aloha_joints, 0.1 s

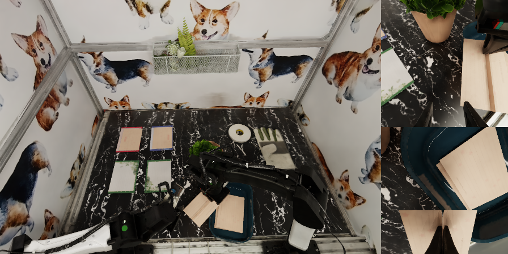R joints 57 104 84 -70 0 105, 175 -20 112, -1 -1 -100, -72 -69 2, 2. L joints -72 39 27 -34 -25 -24, 140 114 139, 60 -46 -65, -61 -79 0, 41. Camera -121 66 894, 64 -1 -77, -2 -100 -1
[-1.262, 0.673, 0.469, -0.586, -0.443, -0.414, 0.44, 0.996, 1.815, 1.466, -1.228, 0.002, 1.835, 0.02]

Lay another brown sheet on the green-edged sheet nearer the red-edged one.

[-1.266, 0.670, 0.471, -0.591, -0.447, -0.414, 0.45, 0.997, 1.804, 1.462, -1.223, -0.003, 1.831, 0.00]
